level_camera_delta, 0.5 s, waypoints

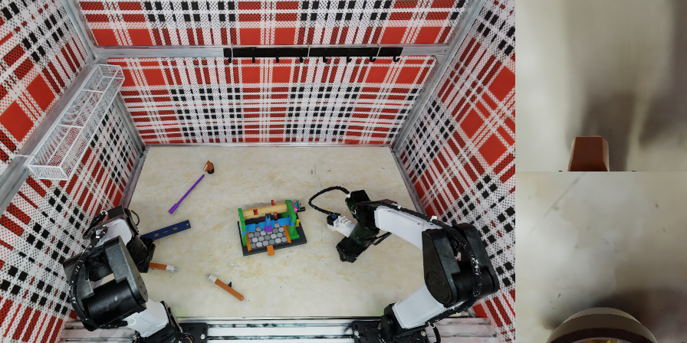R 308 859 365, -5 100 -3, 76 6 65, 74. L -356 856 319, -1 100 1, 8 0 100, 33. Camera 886, 0 77 64, 100 0 0

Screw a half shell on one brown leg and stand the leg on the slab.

R498500504502501500499 L498501499500499500499
